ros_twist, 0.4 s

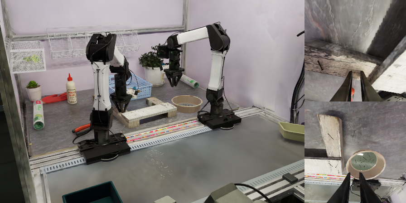R 238 -185 139, -1 -1 -100, 16 -99 1, 21. L 223 135 47, -2 0 -100, -91 -41 1, 20. Camera -931 530 587, 83 -41 -38, -44 -90 0

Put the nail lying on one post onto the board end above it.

right_twist: {linear: {x: 0.000, y: 0.000, z: 0.000}, angular: {x: 0.00, y: 0.00, z: 0.00}}
right_gripper: {position: 0.020}
left_twist: {linear: {x: 0.085, y: 0.011, z: 0.095}, angular: {x: -0.01, y: -0.01, z: 0.00}}
left_gripper: {position: 0.020}
